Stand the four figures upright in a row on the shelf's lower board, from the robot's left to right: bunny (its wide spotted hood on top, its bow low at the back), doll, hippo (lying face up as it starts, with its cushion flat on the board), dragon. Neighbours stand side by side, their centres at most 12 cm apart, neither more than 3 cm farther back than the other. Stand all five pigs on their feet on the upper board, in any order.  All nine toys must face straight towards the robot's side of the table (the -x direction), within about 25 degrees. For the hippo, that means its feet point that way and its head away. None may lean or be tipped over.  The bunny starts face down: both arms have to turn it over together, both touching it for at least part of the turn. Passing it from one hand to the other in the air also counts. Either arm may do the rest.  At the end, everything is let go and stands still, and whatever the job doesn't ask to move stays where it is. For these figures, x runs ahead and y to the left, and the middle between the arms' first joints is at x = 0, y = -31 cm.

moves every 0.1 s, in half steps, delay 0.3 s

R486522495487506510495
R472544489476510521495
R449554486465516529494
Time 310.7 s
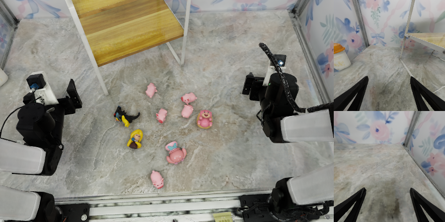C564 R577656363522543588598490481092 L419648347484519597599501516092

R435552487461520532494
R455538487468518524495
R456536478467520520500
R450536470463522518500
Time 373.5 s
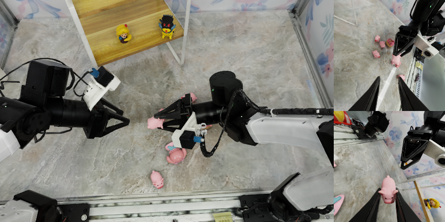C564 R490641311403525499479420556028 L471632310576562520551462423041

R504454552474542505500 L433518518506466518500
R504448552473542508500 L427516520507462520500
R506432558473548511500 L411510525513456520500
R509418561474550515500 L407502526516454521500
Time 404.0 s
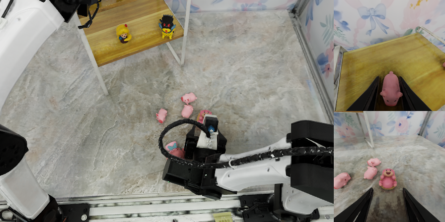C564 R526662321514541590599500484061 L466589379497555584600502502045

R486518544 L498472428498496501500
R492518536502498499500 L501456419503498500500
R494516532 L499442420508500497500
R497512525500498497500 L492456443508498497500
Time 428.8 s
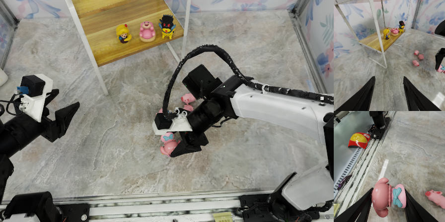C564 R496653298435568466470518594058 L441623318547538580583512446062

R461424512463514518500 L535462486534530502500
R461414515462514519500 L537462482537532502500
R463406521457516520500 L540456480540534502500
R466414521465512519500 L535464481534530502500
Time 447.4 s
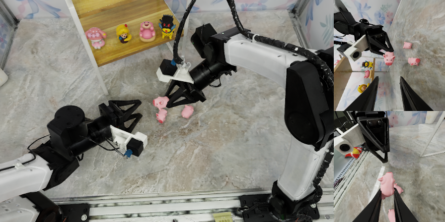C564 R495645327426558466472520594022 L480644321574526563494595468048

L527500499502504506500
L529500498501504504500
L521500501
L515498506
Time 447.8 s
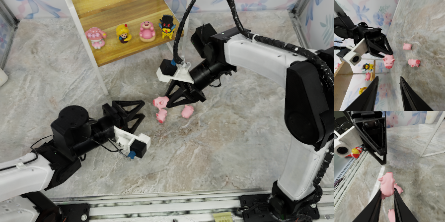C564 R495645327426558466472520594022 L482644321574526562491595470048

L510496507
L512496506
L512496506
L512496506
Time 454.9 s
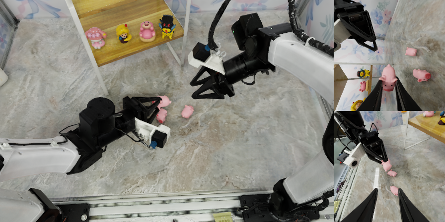C564 R514635332421561490502519598042 L493646328572528564493594467028

R564486512512560493500 L516442558468454471500
R565488513512560493500 L516442553468454471500
R567488512512560493500 L512442552468454471500
R568488513512560493500 L509442548471456472500
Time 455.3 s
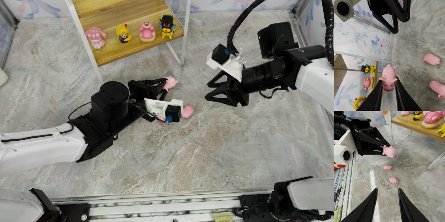C564 R523633331424564513529516594042 L498635337562527573512590457028

R570490512512562493500 L507446545471456472500
R571490511512562493500 L504452542471456472500
R573490513512562493500 L500454540471458472500
R575488513512564493500 L496452538473458471500
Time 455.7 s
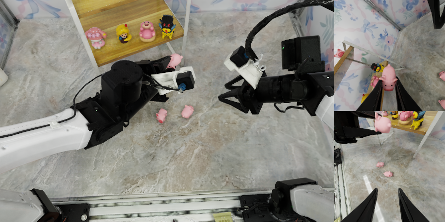C564 R533631330432565534553512584042 L502621344552525582535581453028

R576490510514564495500 L491452537474458469500
R577490509515564496500 L491454537474458469500
R573488507516558495500 L487458535474458469500
R569486508518554497500 L482458536476458468500
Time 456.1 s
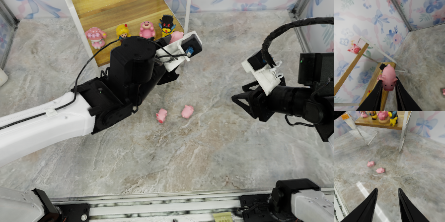C564 R542630329446566552574508567042 L503608349540526588556569454028

R553484507516542498500 L475464534476460468500
R541486504516532498500 L474468532475460467500
R528488507514522499500 L469474531475462467500
R520494510512516499500 L467480530473462468500
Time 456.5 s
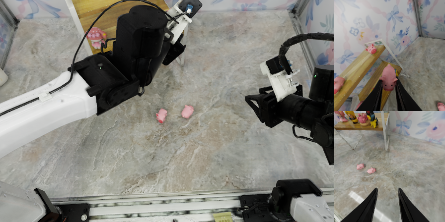C564 R551629328461564566588503548042 L502596355528527592576553461028

R517498512509512498500 L463490531473462468500
R515494513509512498500 L461496532470462467500
R513492513510510500500 L459508532470464467500
R513492513510510500500 L456516531469464469500
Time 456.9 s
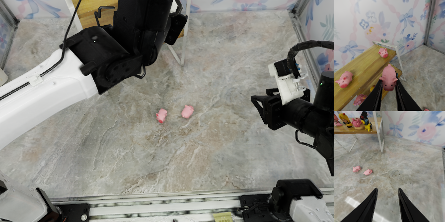C564 R554627327466562571591502541042 L500585358520531593589533470028

R510490513510508500500 L457520536470466470500
R507486512510506500500 L460518540474468472500
R503486510507502500500 L476526554483478481500
R502492506 L489534558489488488500
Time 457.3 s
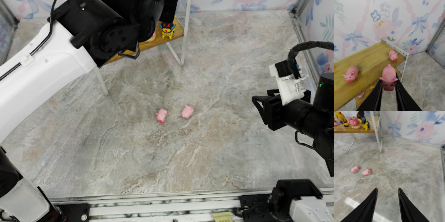C564 R555628327469562572592502539042 L495580363512538592598512482028

L500538560494496495500
L508530547
L510524540500500500500
R496502498 L509514536
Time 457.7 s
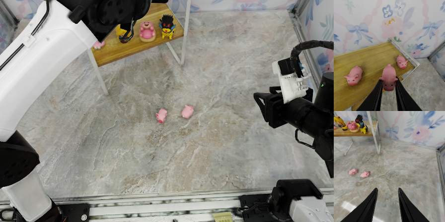C564 R556627329470559575593500537042 L491579371507542591600500493028

R496502498 L505514536
R496500498 L503518538
L504520535501498504500
L507524530
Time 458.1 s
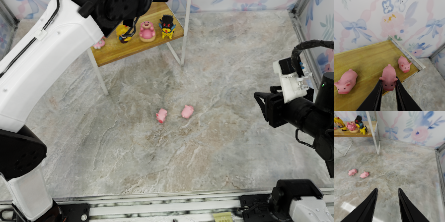C564 R557626329471559575593500536042 L491582375507543590600499493028

L507524525
L504524522
L502524519
L501524517
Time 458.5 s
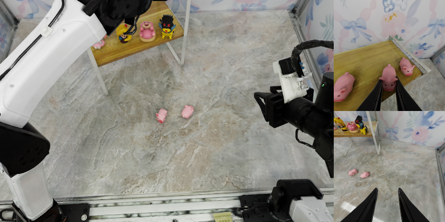C564 R556626329470559575593500537042 L491584377506543590600499494028

L501512514
L500504513
L500504513
L498506511
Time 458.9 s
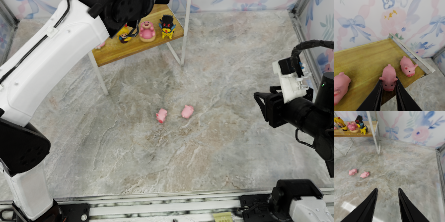C564 R556626329470559575593500537042 L491587378506543590600500494028

L500508510
L502510509
L504510505
L504510505
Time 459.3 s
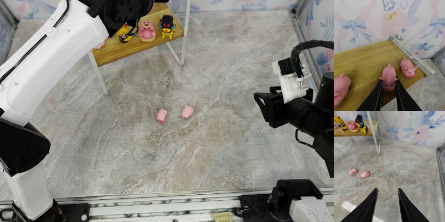C564 R556627329470559575593500537042 L491586379506542590600500494028

L502510503
L501504502
hold
hold
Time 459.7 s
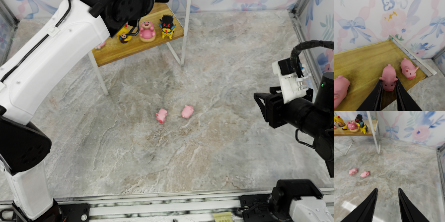C564 R556627329470560575593500537042 L491587380506542590600500494028

hold
L499498498499498498518
L499498498500498500518
L499498498500498500511
hold
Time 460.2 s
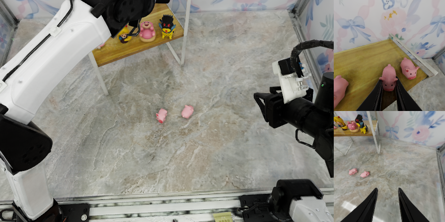C564 R556627329470559575593500537042 L492587380506543590600501494031

hold
hold
R494506502500494490500 L499494483
R490510503501486482500 L499492466497498500500
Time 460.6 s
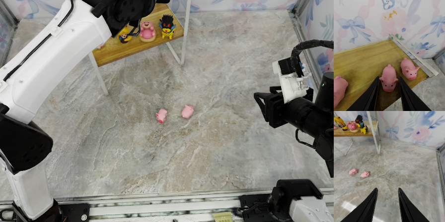C564 R556626329470559575593500537042 L492587380505543590600501494045

R481518505500476470500 L496484442
R476522505499468463500 L494476419
R474522505498466461500 L482472401
R475522504499468463500 L467468394500500497500
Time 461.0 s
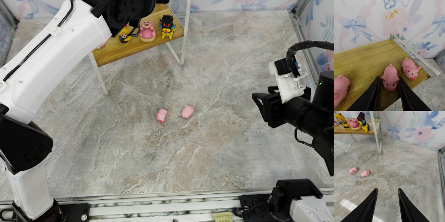C564 R555627329469561573591497541042 L491588379503543590600502495045

R481518502499474468500 L462470411
R483518501500476470500 L457490420498502497500
R484516502501476472500 L453514422494506499500
R483518501499476473500 L452528424491508502500
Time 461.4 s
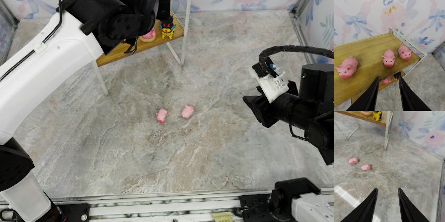C564 R549631329467568566580484557042 L490587366504546589600503494045

R483520501499476473500 L451528429490512497500
R480520500498476471500 L449524436491516494500
R482520499498476471500 L445530441490520493500
R482518499499474473500 L443532445490520493500
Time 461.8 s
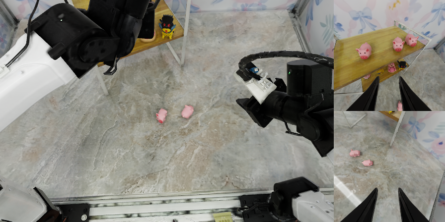C564 R545634329467572560569475568042 L483590355504549587600505493045

R484518499499474473500 L444534450491522492500
R483520498498474471500 L451534449491524492500
R482522496498474471500 L451536452492524493500
R482522496498474471500 L450536455495526496500
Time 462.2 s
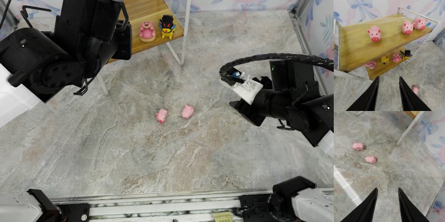C564 R540638329468578555555468577042 L472596346509555583599503487045

R485522497498476471500 L450538458496526498500
R486524495498476471500 L453542458498526497500
R486524495498474471500 L457540457500526497500
R486524495497474470500 L460542458500528497500
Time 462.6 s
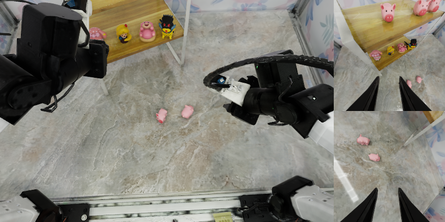C564 R536641329470582549539464584042 L461603339515560579598501481045

R486524495497474470500 L463540455503528498500
R486524495497474470500 L465542454505528496500
R490526493497474470500 L471544452506528498500
R490528493497472467500 L471544452508528497500
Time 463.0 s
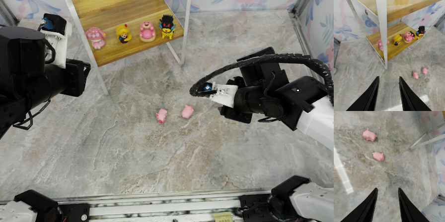C564 R532644328474586544522461589042 L449611333519563575597500476045

R487528493496470465500 L472546453510526497500
R492524493497476470500 L484536462510524497500
R491526494497472467500 L482536466509514498500
R490528493497468462500 L474536472509504498500
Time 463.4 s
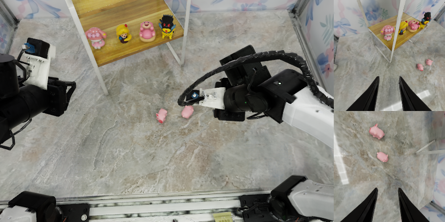C564 R529647328479589540504460591042 L439620326522564574596500471045

R494524492496476468500 L479530479507502500500
R494526492497474467500 L496514488509506498500
R498526491497470462500 L512498496509512498500
R490528493497464457500 L516500498506510498500
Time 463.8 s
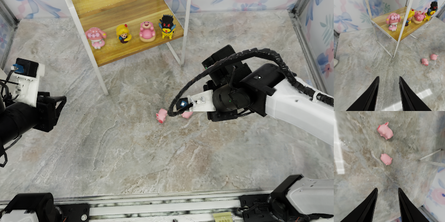C564 R525651328485592537484461591042 L432627321522563574596500472045

R488532491496460455500 L512502499506508498500
R491530492496460452500 L512502499506508498500
R496530491496458452500 L510500500506506498500
R495528494495458451500 L507496500504504499500
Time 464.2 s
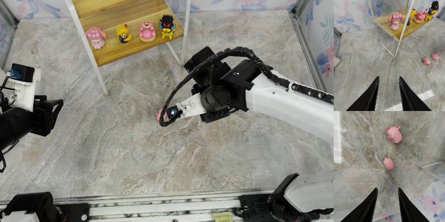C564 R521654328493594535465465587042 L431627320522562576596501471045

R497528492495458451500 L504496502
R497528490495458451500
R499528488496460452500
R509522488495472461500
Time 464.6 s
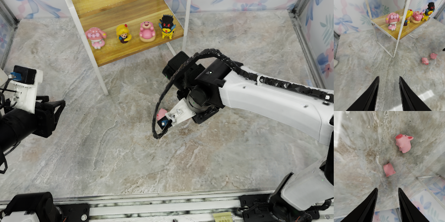C564 R516657328502594534442473577042 L432627319524560576595501469045

R513518490495478466500
R514516489495482471500
R512516489497484472500
R509518486495484474500
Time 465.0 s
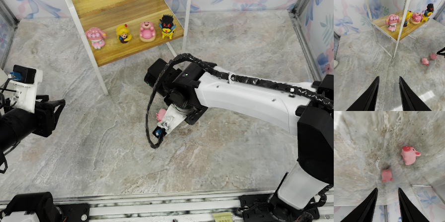C564 R512661328510593535426484565042 L432627320525559577595501469045

R510518487496486475500
R512518489496486475500
R513518487495488476500
R517514487496492478500
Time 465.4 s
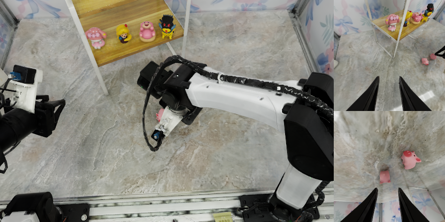C564 R510662329513592536420488559042 L432627320525559577595501469045

R520512487495494481500
R526510488497496482500
R526510488495498484500
R526510488495498484500
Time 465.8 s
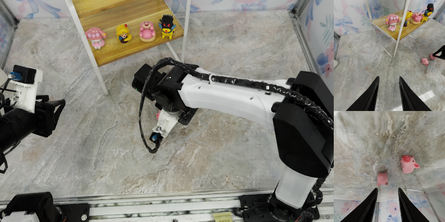C564 R508663329515592537417491555042 L432627320525559577595501469045

R526510488496498485500
R522510489497498487500
R516508491497498490500
R511508492497500492500
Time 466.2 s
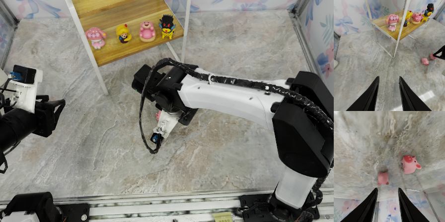C564 R509663328517592536417493555042 L432627320524559577595501469045

R508508494
R505504496
hold
hold
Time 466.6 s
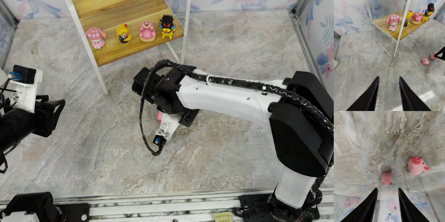C564 R511664327521591536416498554042 L432627320524559577595501469045

hold
R499516508502506503500
R498532517503512508500
R501544522502510506500
R501548524504510505500
R501540524504508505500
R501532522504506505500
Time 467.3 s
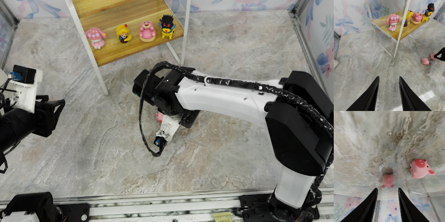C564 R512666327522591535416499555042 L432627320524559577595501469045

R503524518504504505500
R507520512501504502500
R504512512501504502495
R501508512502504503495
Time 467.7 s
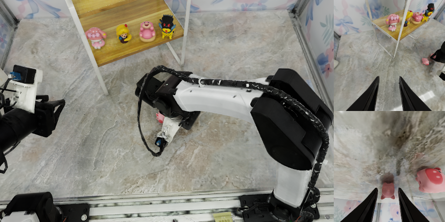C564 R513672328523591534418500557042 L432627320524559577595501469045

R500504510502502503494
R500504510502502503494
R500502510502502503494
R500502510502502503494
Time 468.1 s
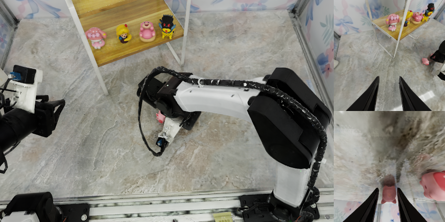C564 R514674329524591534418500557037 L432627320524559577595501469045

R500502507501502502494
R499500506501502502494
R498500501501500502494
R498500501500500500494
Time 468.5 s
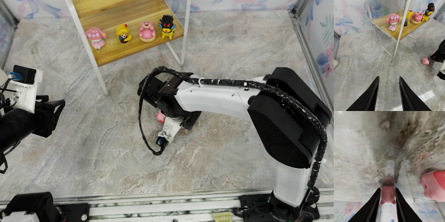C564 R514674330523591534418499558028 L432627320524560577595501469045

R498500501500500500494
R500500500498500501494
R500500500498500501495
R500500500500500500507
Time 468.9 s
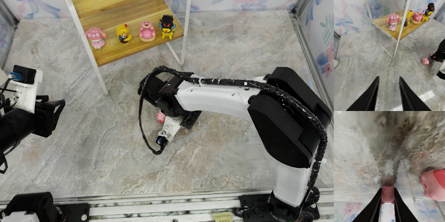C564 R514674330523591534419499558022 L432627320524560577595501469045

R504488495498500497500
R507476490495500496500
R504458489
R496440491500500500500
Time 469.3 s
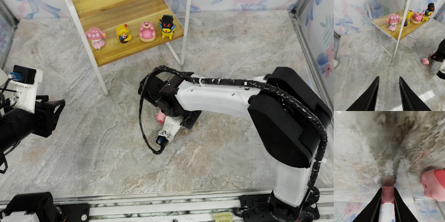C564 R514674330523591534419499558022 L432627320524560577595501469045

R486436495
R488436497505500506500
R492446496502500506500
R494456495502500506500
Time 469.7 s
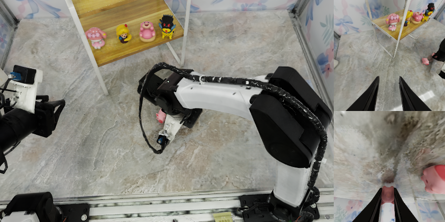C564 R515672330525591532419502558022 L432627320524560577595501469045

R494464495
R492468496504500505500
R492470496505500506500
R490470497505500506500
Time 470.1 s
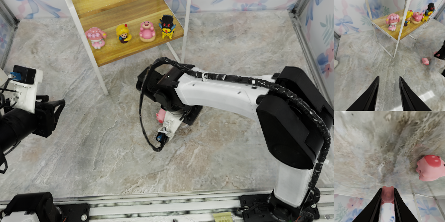C564 R515668330525591533419502558022 L432627320524560577595501469045

R490472497505500506500
R492482499
R497494500
hold
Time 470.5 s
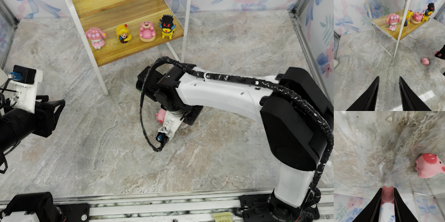C564 R514666329524591533419500558022 L432627320524560577595501469045

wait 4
R504504495494512502500
R507504490491526504500
R507504487486540508500
R505508486483548508500
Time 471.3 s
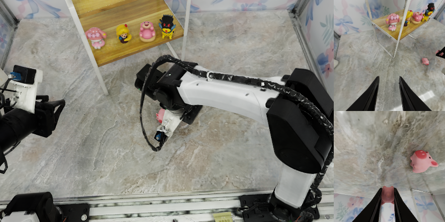C564 R513664329523591534419498559022 L432627320524560577595501469045

R506514488480554507500
R507520487479558506500
R508520484479558506500
R507518482481558505500
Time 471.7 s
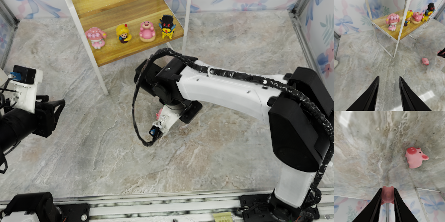C564 R512662328523593528430496571022 L432627320524560577595501469045

R504516482481558505500
R502516483481558505500
R502514483481558505500 L515498506505508504500
R502514483481558505500 L533496513508514507500
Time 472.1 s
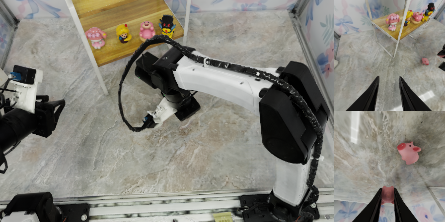C564 R511662328524596516451498587022 L432627320524560577595501469045

R499514483481558505500 L556498518513524510500
R498514484481558505500 L571496524518530514500
R498514484480556503500 L578496523521532514500
R498514484481552502500 L580494522523532513500
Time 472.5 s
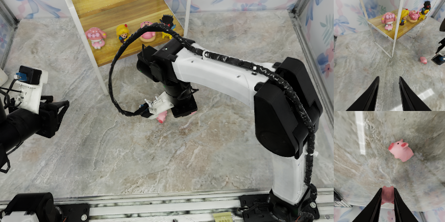C564 R510661327522597504477501597022 L436628320528560575593502464045

R499514486483542501500 L561488521521524511500
R496514485483542501500 L562490518522524509500
R496514488484542502500 L569490518522528509500
R496514491484538502500 L564492514519526508500
